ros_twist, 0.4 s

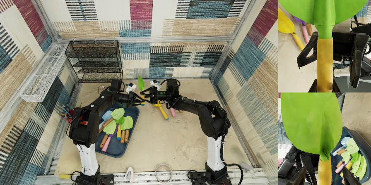R 428 32 189, 10 99 -10, 12 -12 -99, 63. L 387 42 185, -4 -96 -28, -14 -27 95, 24. Camera -116 64 876, 64 -1 -77, -3 -100 -1

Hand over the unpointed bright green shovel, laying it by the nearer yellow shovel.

right_twist: {linear: {x: 0.002, y: 0.001, z: -0.003}, angular: {x: -0.01, y: 0.01, z: 0.00}}
right_gripper: {position: 0.024}
left_twist: {linear: {x: 0.002, y: 0.001, z: -0.002}, angular: {x: 0.02, y: -0.01, z: 0.01}}
left_gripper: {position: 0.000}
